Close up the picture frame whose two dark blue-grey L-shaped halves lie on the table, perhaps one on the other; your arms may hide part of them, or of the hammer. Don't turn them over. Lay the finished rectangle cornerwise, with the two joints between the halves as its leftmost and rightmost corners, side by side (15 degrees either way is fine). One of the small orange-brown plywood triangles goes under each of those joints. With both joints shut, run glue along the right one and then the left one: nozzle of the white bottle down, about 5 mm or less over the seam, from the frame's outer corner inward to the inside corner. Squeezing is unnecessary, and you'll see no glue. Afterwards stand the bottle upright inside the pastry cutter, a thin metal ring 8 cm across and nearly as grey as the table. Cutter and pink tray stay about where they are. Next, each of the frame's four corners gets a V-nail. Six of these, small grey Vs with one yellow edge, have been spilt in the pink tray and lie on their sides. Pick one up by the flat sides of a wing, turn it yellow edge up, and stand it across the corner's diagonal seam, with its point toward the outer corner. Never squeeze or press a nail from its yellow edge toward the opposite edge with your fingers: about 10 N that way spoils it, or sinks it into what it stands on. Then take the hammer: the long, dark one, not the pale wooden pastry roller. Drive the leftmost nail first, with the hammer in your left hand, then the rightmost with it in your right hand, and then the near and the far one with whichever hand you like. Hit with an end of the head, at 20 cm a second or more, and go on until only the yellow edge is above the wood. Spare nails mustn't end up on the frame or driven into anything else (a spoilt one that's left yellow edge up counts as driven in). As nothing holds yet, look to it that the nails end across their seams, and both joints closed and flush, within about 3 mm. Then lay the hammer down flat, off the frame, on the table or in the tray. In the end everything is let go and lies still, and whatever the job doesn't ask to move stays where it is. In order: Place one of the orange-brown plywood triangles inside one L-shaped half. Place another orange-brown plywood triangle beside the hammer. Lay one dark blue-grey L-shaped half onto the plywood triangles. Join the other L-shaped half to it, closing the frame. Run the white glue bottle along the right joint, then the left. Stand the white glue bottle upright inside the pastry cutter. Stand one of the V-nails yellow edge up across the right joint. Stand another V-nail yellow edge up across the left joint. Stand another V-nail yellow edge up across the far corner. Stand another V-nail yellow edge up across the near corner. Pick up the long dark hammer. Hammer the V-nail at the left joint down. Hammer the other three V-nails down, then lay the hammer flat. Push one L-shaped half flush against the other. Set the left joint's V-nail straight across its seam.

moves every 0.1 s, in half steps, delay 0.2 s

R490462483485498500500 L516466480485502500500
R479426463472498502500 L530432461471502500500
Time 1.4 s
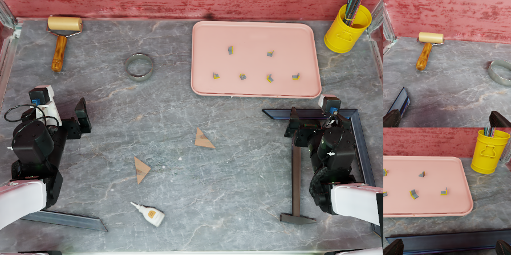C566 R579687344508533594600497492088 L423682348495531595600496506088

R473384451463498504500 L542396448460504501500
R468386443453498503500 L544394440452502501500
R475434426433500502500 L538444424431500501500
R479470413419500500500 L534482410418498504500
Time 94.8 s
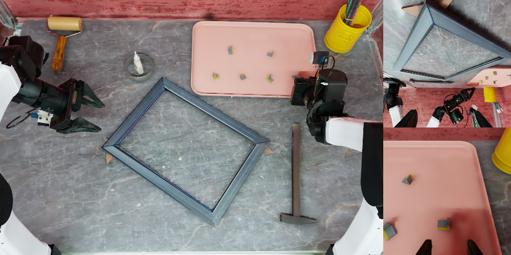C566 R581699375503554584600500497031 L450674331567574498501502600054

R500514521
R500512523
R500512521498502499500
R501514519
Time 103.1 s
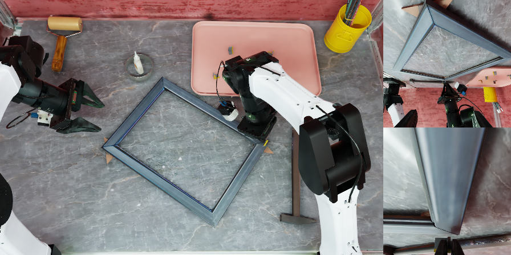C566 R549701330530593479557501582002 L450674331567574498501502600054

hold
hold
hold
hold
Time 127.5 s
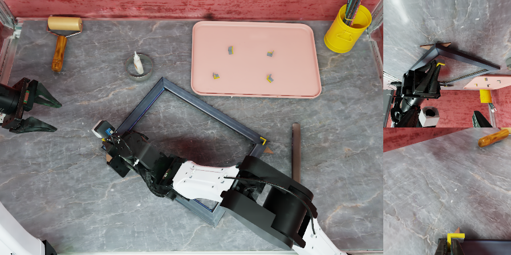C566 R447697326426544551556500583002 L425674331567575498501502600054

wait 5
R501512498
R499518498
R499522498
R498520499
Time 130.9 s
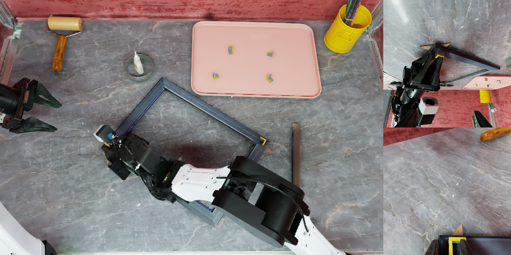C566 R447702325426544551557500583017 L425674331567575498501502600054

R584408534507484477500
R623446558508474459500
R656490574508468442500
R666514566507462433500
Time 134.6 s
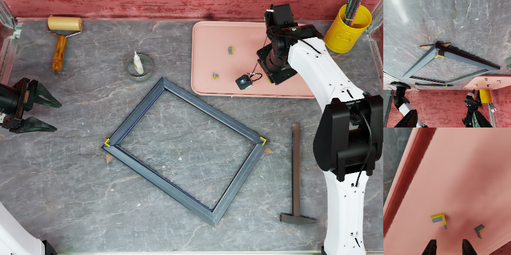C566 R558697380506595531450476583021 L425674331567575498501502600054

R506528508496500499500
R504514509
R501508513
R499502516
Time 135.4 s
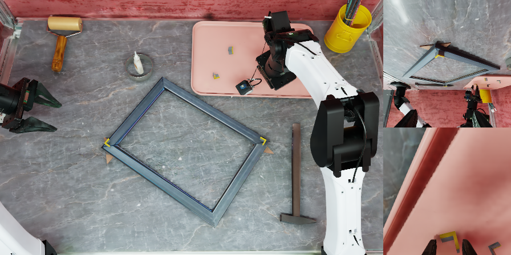C566 R559705379507596526450481584022 L425674331567575498501502600054

R498492514
R498492514
R498492514
R499492512
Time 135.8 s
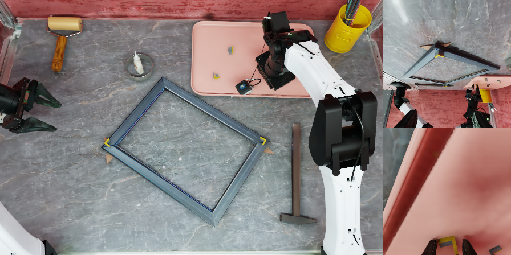C566 R559706380507596526450481584022 L425674331567575498501502600054

R500494506
R499496502
R499498502
hold
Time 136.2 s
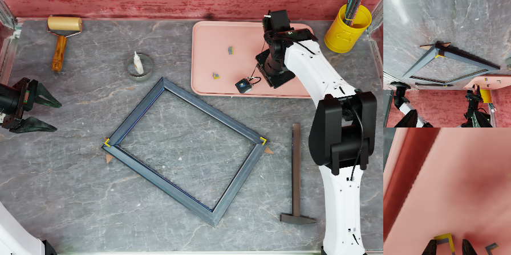C566 R559705381507596527450480584022 L425674331567575498501502600054

R499498502500500500491
R500498500500500500491
R500500500500500500487
R501502498500500500489
R501502498498500499492
R501504496
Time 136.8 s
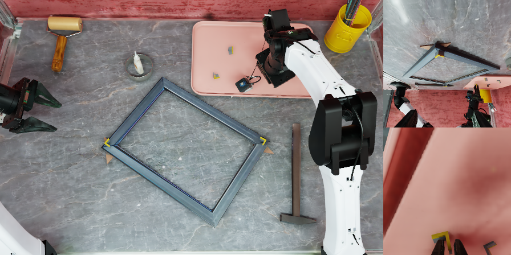C566 R559705381507596528450479584005 L425674331567575498501502600054

R501502496
R501504498
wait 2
R499466498
R499430498
R482410497500504508497
R465408492499510518497
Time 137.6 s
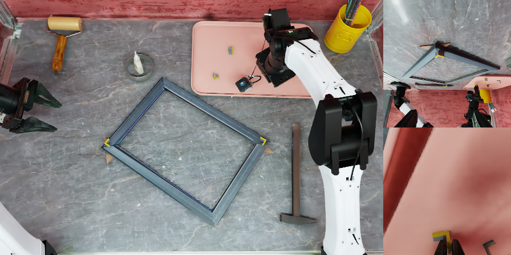C566 R559703381507596527450480584003 L425674331567575498501502600054

R433440479492520535497
R406466471486526548497
R386484470483532560497
R369488471482534563497
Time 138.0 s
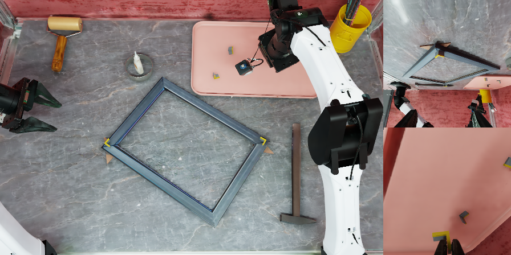C566 R556688384501595531456472586003 L425674331567575498501502600054

R362482475485536568497
R362472481488538570498
R362472488492538573498
R363458490496540572498
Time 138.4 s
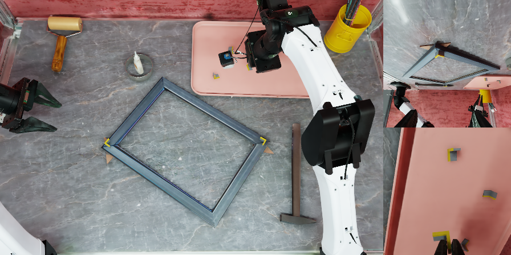C566 R540689380480595525479471593003 L425674331567575498501502600054

R360432502504540574498
R355412511509540577498
R354412516511540578498
R356420515510540580498
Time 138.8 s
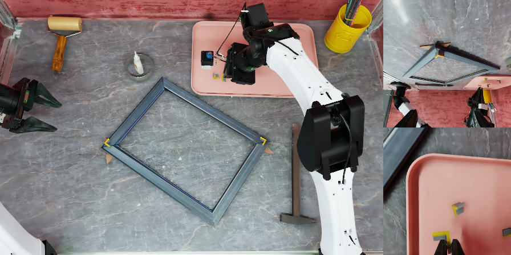C566 R524696376461589523506478597003 L425674331567575498501502600054

R356428515509540579498
R356428515510540580498
R359420520512540580498
R363414521514540583498
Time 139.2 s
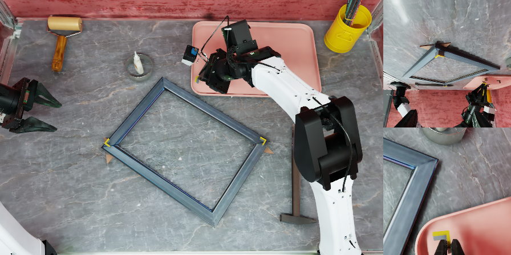C566 R507698375443576532532485593003 L425674331567575498501502600054

R385420523515532573498
R408438524516526561498
R443466523513518541498
R468498518509512526498
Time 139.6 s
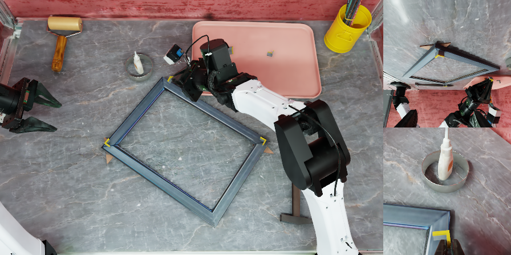C566 R489697374430557544551497586003 L425674331567575498501502600054

R482508512506508516498
R488502507507506512498
R488488505509504511498
R486480504509502511498
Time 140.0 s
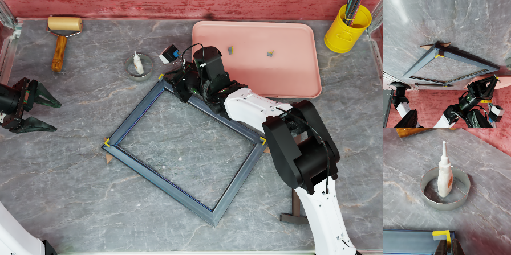C566 R484700376427549548556501583002 L425674331567575498501502600054

R486476504508502509498
R487480502508500509498
R489482501506500508498
R487480501506500508498
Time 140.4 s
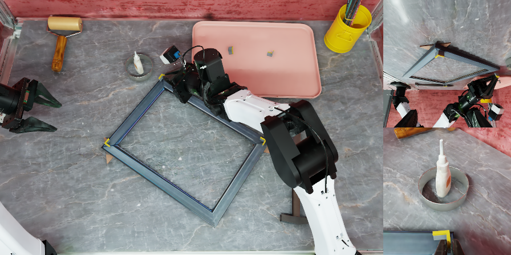C566 R484700377427547550557501582002 L425674331567575498501502600054

R490484499505500505498
R494488500
R498492499
R498494499
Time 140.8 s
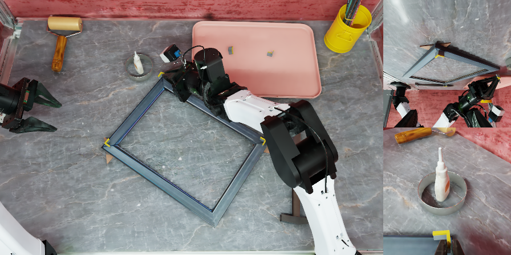C566 R484698377426545551557501582002 L425674331567575498501502600054

R499496498
R498496499
R498496499
R498494499
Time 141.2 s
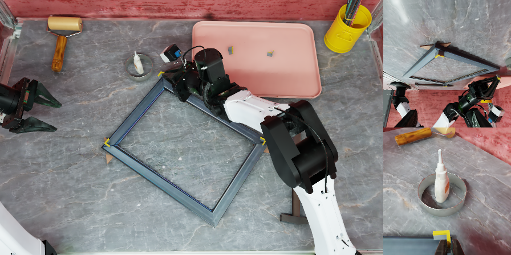C566 R484698377426544551557501582002 L425674331567575498501502600054

R498496499
R498496499
R500496500
R500496500
R500496500
R501504498
R499512498
R499516496
R499522496
R499524496
R501528498
R501534498
R501534498
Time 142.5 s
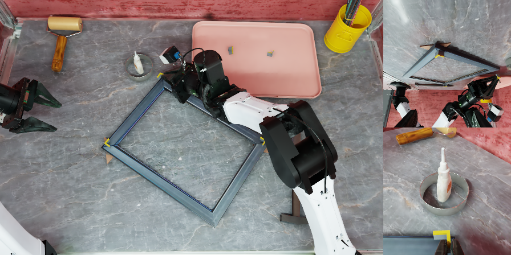C566 R483699377426544551557500582002 L425674331567575498501502600054

R503534497
R503530497
R502524499
R501524498
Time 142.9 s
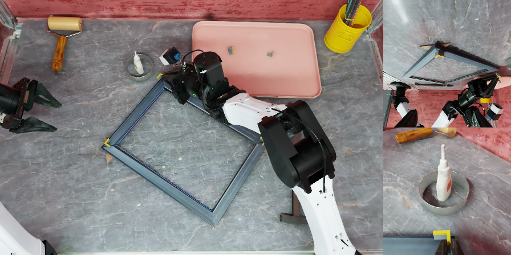C566 R483700377426543552557500582002 L425674331567575498501502600054

R501524498
R501522498
R501516498
R501506498
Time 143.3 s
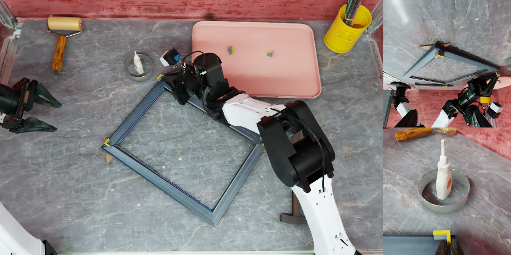C566 R483702377426544551557500582002 L425674331567575498501502600054

hold
hold
hold
R500498500500500500516
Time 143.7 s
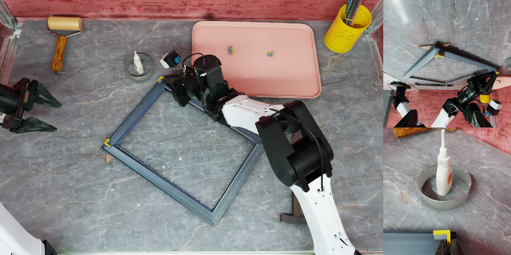C566 R483703376426544551557500582002 L425674331567575498501502600054

R500498500500500500516
R500498500500500500512
hold
hold
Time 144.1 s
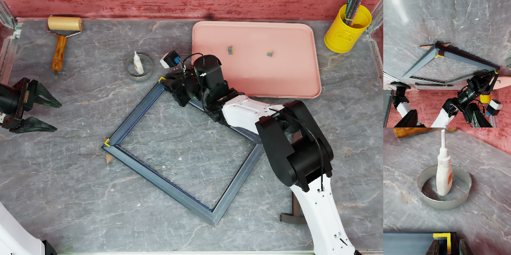C566 R483703376426544551557500582017 L425674331567575498501502600054

hold
R505470497
R510440493
R519418491500502500500
R525390493
R558400502499522504500
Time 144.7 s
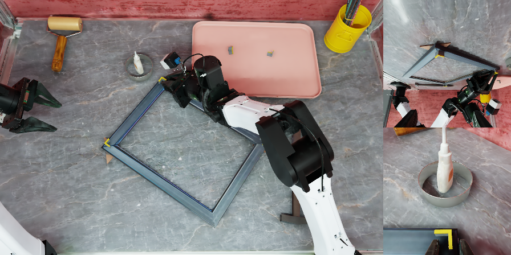C566 R484703375427546550557501582017 L425674331567575498501502600054

R586430506495538505500
R620468511487552502506
R635484522487562502506
R639478529489564503506
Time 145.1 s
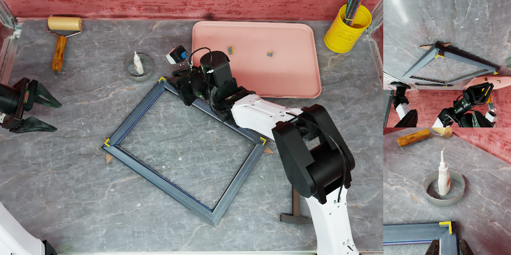C566 R490694372431547555564504577018 L425674331567575498501502600054

R635464530494566507500
R616456529498558508500
R602462527500552506500
R568480524503536505500
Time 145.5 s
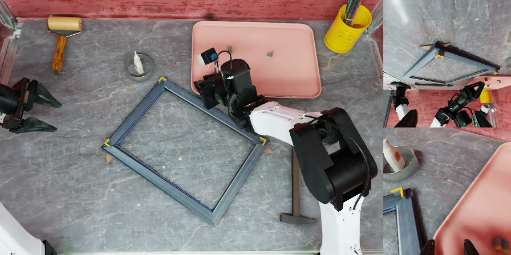C566 R510699373451556567584509554025 L425674331567575498501502600054

R541496518505522504500
R523490515507512504500
R515486513507506504500
R513486512506506502500
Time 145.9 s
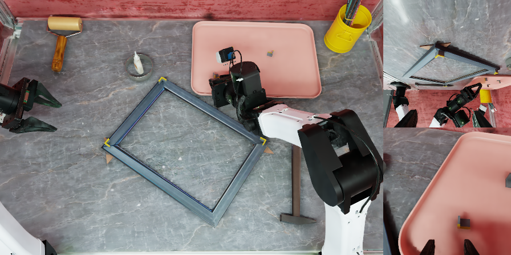C566 R519700374462556573591511539025 L425674331567575498501502600054

R513488512504504501500
R514490510
R512490510
R510490509
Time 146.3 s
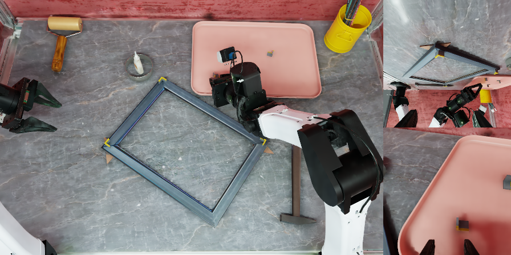C566 R520699374462555574592511538025 L425674331567575498501502600054

R507492506
R503492505
R501492502
R499492502
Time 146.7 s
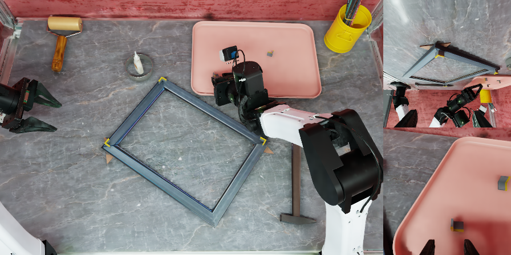C566 R521699375463555575592511537025 L425674331567575498501502600054

R499494502
R499494502
R499494502
R499494502
R499494502
R499494502
R499494502
R499494502
R495506511
R493514519500502500500
R491522523
R494536521
R497548510492502498500
R498548508490502497500
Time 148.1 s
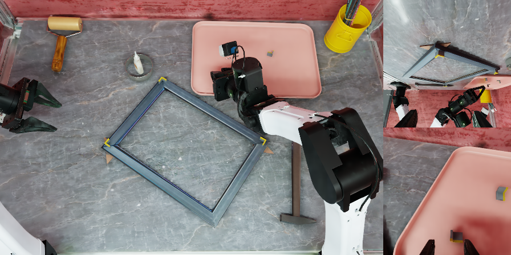C566 R520697378463552577592511537025 L425674331567575498501502600054

R498542508492502498500
R495540509492502498500
R496548505492502498500
R497548503490502497500
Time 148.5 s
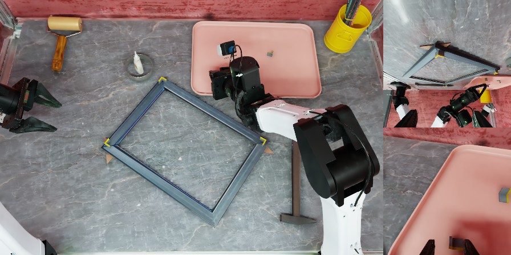C566 R520699380463552577592511537025 L425674331567575498501502600054

R498544499490500497500
R498536499492500498500
R499532498492500498500
R499536496492500498500
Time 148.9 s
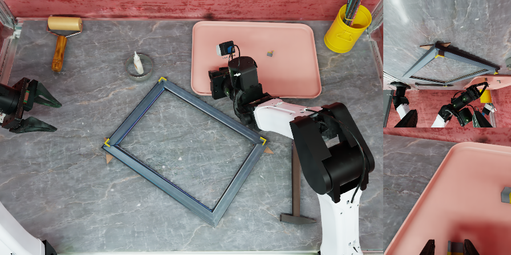C566 R519701382464553577593511536025 L425674331567575498501502600054

R500536494492500498500
R500536494492500498500
R500532494492500498500
R499520496
